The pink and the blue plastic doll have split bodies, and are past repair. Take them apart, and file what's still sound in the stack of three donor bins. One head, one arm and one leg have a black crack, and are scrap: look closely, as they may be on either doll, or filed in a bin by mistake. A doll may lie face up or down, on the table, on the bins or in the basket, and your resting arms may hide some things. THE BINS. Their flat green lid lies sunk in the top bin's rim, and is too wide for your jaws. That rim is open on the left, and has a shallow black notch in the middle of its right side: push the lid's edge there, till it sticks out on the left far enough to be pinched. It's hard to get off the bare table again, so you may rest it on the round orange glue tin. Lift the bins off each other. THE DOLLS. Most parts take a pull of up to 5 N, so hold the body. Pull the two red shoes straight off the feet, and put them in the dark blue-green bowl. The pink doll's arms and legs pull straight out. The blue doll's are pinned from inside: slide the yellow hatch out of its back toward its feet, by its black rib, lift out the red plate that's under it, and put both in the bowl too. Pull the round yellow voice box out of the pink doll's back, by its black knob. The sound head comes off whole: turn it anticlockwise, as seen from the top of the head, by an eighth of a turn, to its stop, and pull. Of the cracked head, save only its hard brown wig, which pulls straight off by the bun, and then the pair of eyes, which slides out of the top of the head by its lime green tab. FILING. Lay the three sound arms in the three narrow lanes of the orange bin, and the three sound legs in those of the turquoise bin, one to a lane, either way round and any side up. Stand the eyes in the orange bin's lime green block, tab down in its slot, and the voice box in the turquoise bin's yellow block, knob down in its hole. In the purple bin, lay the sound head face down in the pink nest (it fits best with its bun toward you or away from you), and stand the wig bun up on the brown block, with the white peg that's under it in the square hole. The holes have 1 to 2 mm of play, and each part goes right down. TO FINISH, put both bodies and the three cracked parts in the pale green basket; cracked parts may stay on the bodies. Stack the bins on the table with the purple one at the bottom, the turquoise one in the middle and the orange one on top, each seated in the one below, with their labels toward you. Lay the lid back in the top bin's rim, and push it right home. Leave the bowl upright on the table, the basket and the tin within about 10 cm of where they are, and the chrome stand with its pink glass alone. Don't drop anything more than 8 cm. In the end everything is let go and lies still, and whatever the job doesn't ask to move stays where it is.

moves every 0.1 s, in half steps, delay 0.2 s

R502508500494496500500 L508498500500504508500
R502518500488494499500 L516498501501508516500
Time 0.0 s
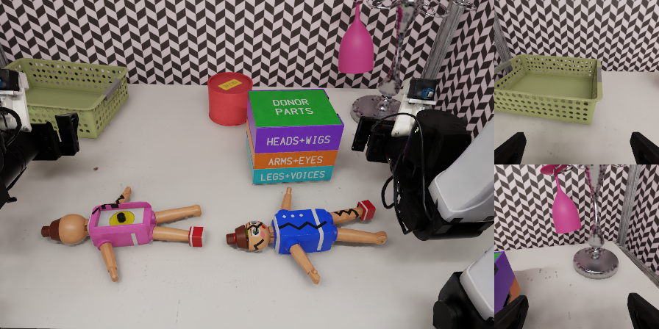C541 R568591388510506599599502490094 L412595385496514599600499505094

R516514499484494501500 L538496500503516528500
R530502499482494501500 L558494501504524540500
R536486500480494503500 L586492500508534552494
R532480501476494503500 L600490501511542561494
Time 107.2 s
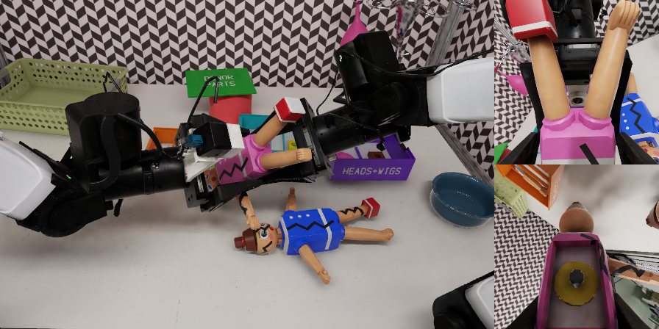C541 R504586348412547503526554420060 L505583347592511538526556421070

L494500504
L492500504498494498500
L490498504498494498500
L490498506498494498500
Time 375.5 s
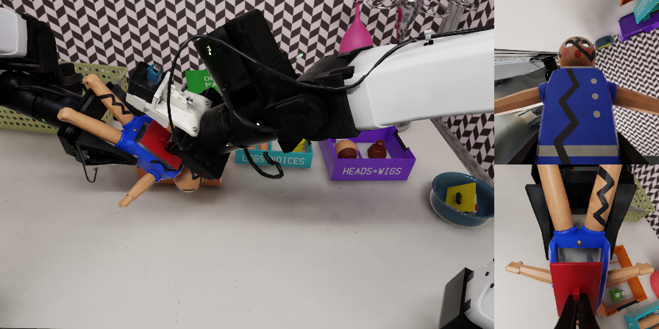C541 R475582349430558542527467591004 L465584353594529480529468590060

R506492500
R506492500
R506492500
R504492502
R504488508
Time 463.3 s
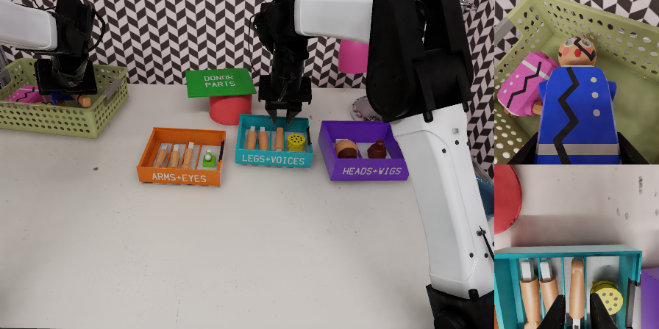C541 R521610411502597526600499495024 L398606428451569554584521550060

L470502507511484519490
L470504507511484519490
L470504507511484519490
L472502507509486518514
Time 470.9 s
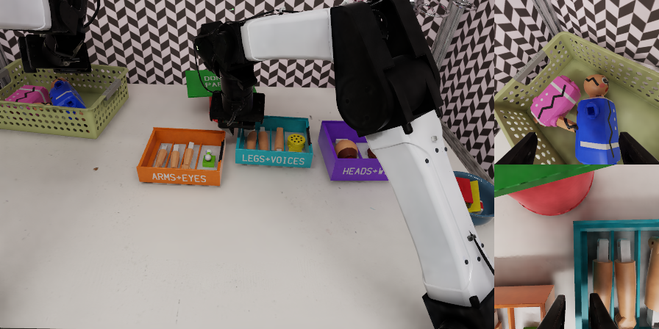C541 R498615405502592538600500495024 L394593430442561554579525556073

R502524502
R502524502
R502520502
R502512500
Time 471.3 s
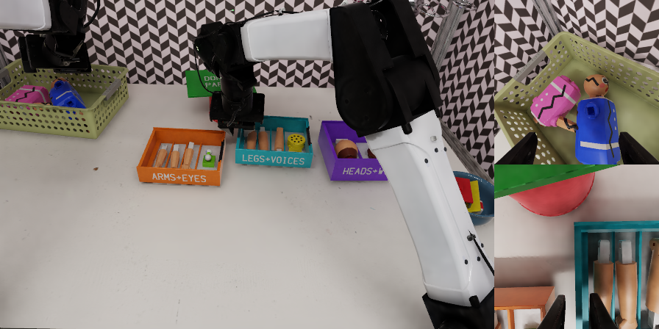C541 R498616405502593538600500495024 L394593430442561554579525556073

hold
hold
hold
hold
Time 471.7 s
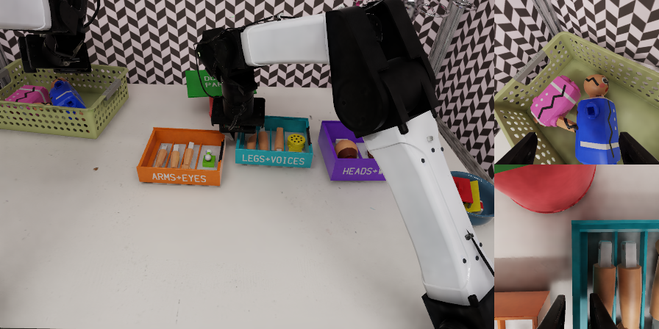C541 R499618405502593536600499496024 L394593430442561554579525556073

hold
R500498500500502500476
R500496500500502500476
R500496500500502500493
R500496500500502500495
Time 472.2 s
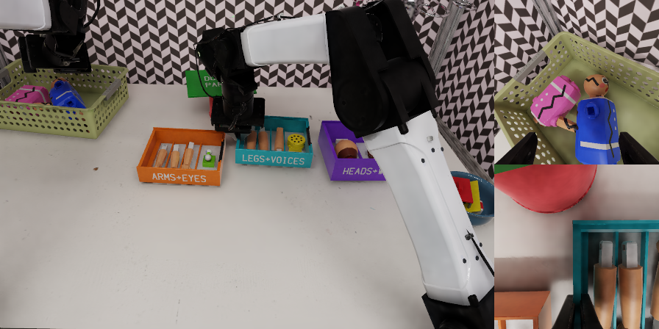C541 R499618405502593536600499496006 L394593430442561554579525556073

R500496500500502500495
R500498500500500500495
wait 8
R500494498
R502490494498502498495
R502482490
R500472490
R500466490
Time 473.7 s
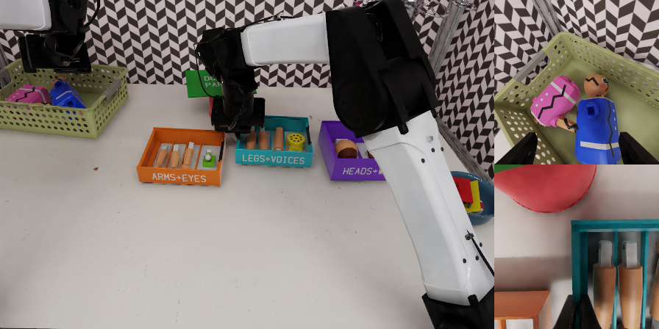C541 R499618404502594535600499496006 L394593430442561554579525556073

R500458490
R500450490
R498440492506500502495
R498432490508500502495
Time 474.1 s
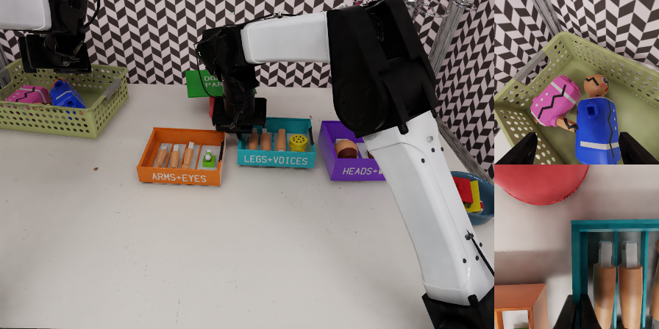C541 R500618403504594533600498495006 L394593430442561554579525556073

R499422488508500502495
R499410486510498504495
R497398484512498505495
R503384484516496507495
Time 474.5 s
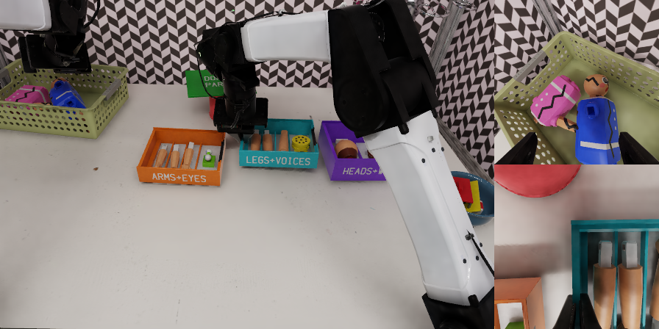C541 R501617400506596529600495495006 L394593430442561554579525556073

R505376482518496509495
R517378481518496509495
R529390475516496507495
R545412472512494503495
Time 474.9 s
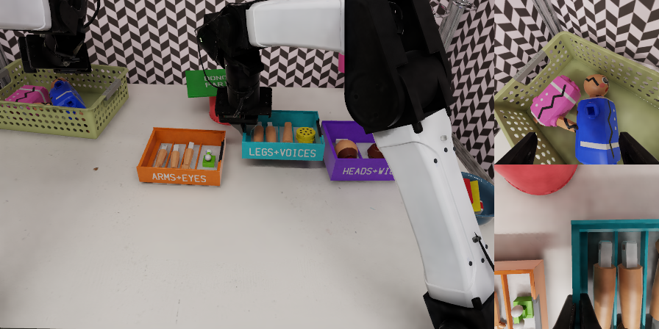C541 R502606398504595532600498495006 L394593430442561554579525556073

R551426470508492500495
R561438477508492500495
R569440483510492502495
R571446485512492503495
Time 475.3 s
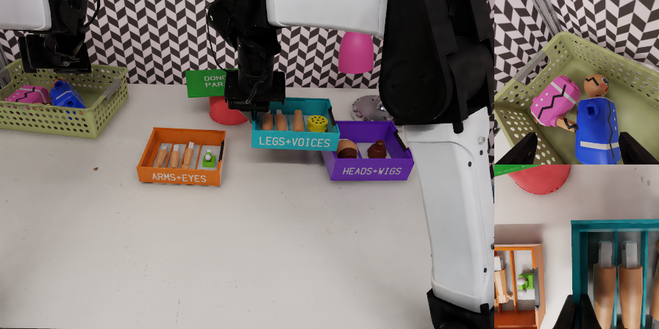C541 R508598393502595532600498497006 L394593430442561554579525556073

R567446489514490505495
R562450495516490505495
R560456497516488505495
R562464499516488505495
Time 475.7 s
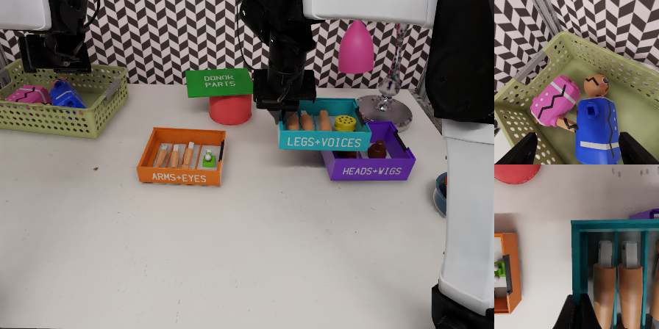C541 R520596388503595530600498499006 L394593430442561554579525556073

R562468499516488505495
R562470501518488505495
R560472503518488505495
R560474505518488505495
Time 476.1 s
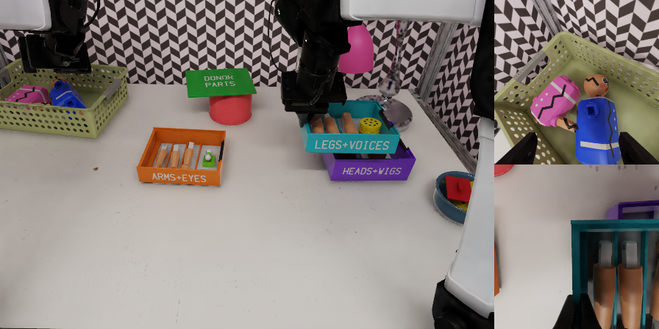C541 R532596386501596529600498501006 L394593430442561554579525556073

R560476507518490503495
R556480507518490503495
R554480508518490503495
R546480510518490503495
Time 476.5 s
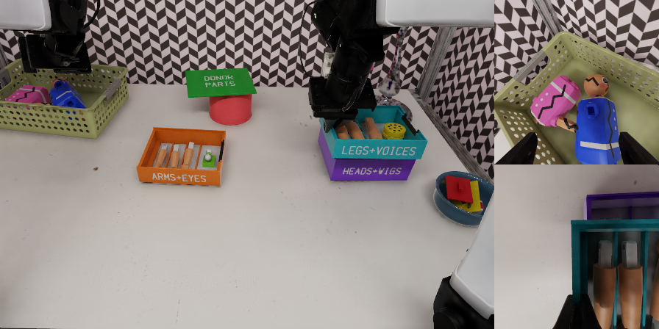C541 R543597384500596529600499502006 L394593430442561554579525556073

R540480512520490503495
R532478511520490501495
R528478511518492501495
R521474513518494501495
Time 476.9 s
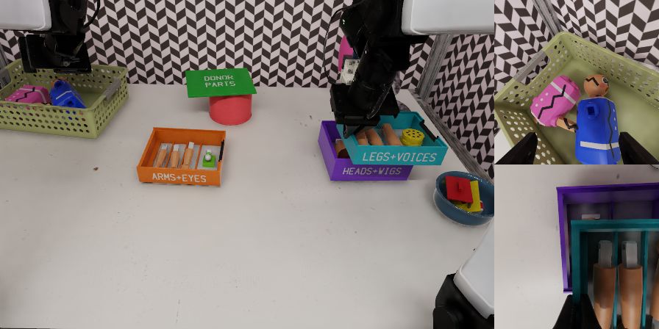C541 R551599383499596529600500503006 L394593430442561554579525556073

R515474515518494501495
R507472514518494501495
R503470514518494501495
R501470514520496501495
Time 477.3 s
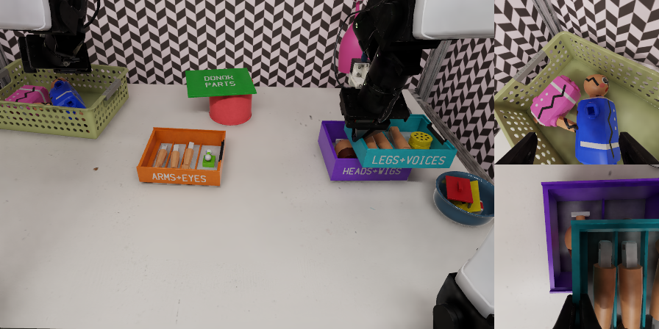C541 R554600383499596528600500504006 L394593430442561554579525556073

R501470514518496501495
R501470514518498501495
R501468516518498501495
R501472514516498501495
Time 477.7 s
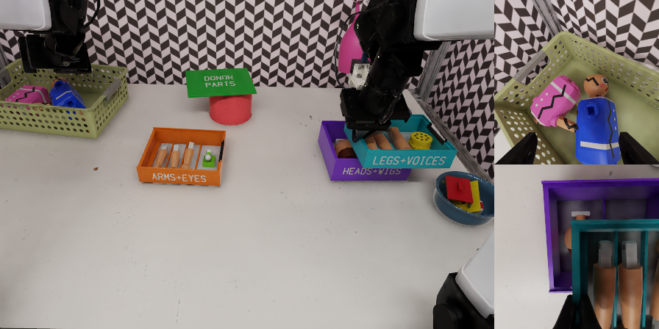C541 R554600383499596529600500505006 L394593430442561554579525556073

R502482510512498501495
R502496506
R502504502
hold
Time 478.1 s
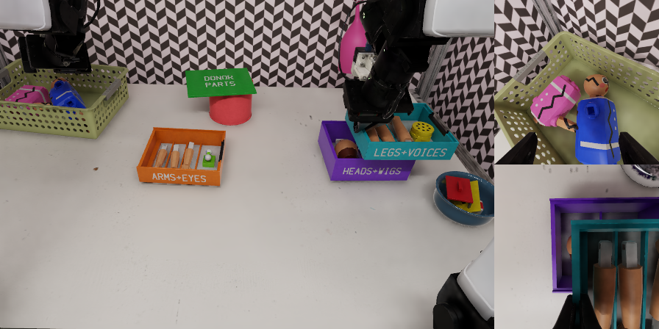C541 R554596384497593536600501506006 L394593430442561554579525556073

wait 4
R498504506
R496504510500502500495
R487510517
R481518523
R477522525
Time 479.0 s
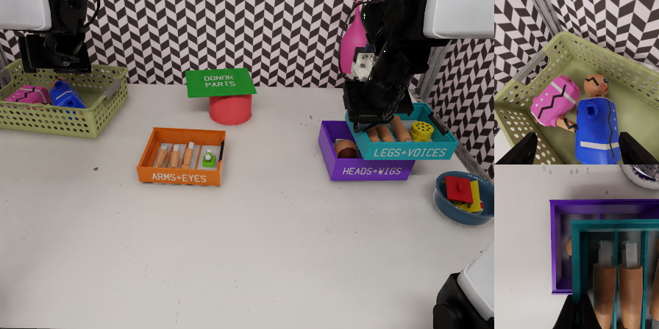C541 R554596385497593537600500506006 L394593430442561554579525556073

R475522527
R475512527
R477504527
R481500527
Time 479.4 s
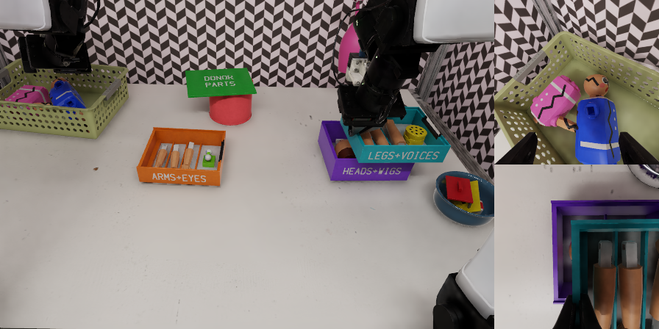C541 R552600386497594535600501506006 L394593430442561554579525556073

R481498527
R483498523
R485500521
R487498517
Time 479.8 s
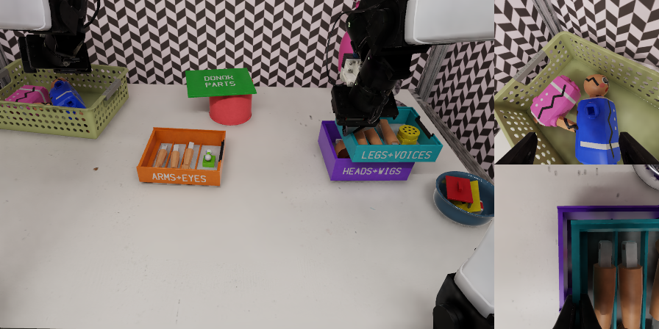C541 R550601388497593536600501506006 L394593430442561554579525556073

R489498516
R491498514
R491498514
R491498514
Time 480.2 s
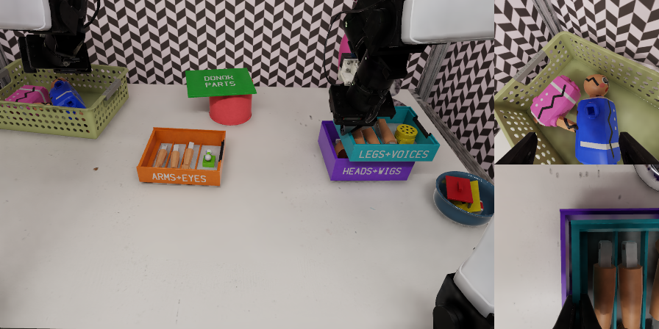C541 R549601389497593536600501506006 L394593430442561554579525556073

R491498512
R496500506
hold
hold
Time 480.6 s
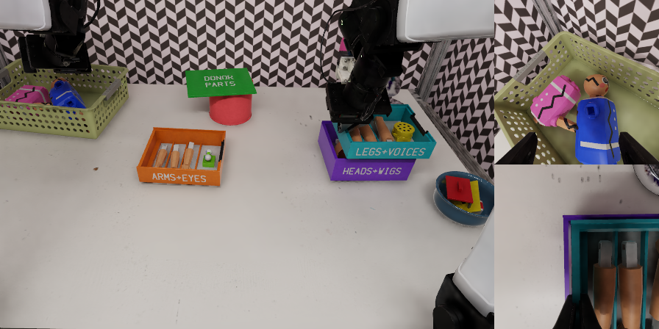C541 R548600390498593537600501505006 L394593430442561554579525556073

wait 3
R498500502
R498500504
R494500508
R492500508
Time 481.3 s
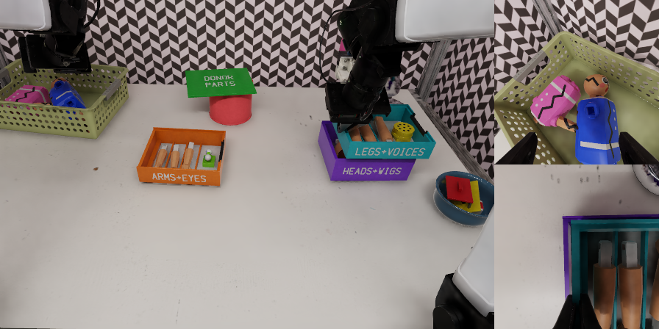C541 R548601391498593537600500504006 L394593430442561554579525556073

R490500510502498500495
R488500507
R490502510
R487502511
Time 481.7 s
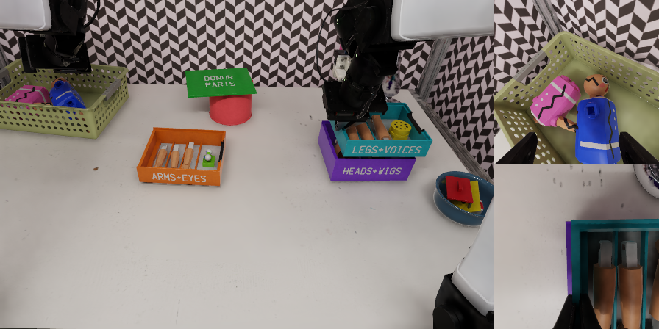C541 R547601392498593537600500505006 L394593430442561554579525556073

R489500512
R492500508
R496498506
R498498504
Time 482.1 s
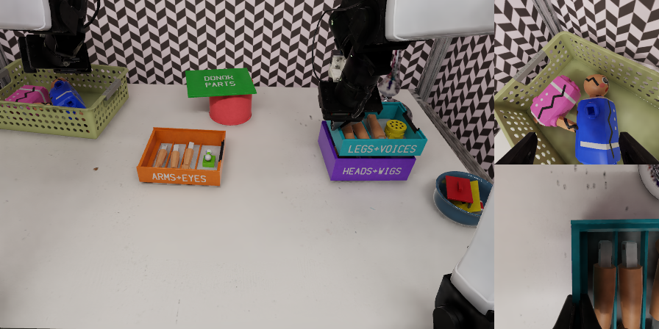C541 R545601394498593537600500505006 L394593430442561554579525556073

hold
hold
hold
R498498502502500502495
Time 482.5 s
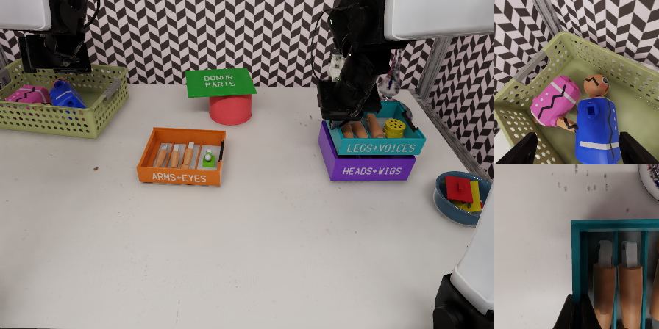C541 R545601394498593537600500505006 L394593430442561554579525556073

hold
hold
hold
hold
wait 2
